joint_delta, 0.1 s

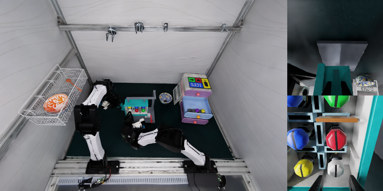R joints 72 139 84 52 72 92, 316 151 126, 100 -1 -2, -2 -1 -100, 38. L joints -2 111 97 -77 25 -91, 365 227 144, -2 -42 -91, 100 0 -2, 10. Camera -125 64 865, 64 -2 -76, -1 -100 1

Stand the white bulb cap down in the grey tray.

R502502501509502504499 L500500500500500500490
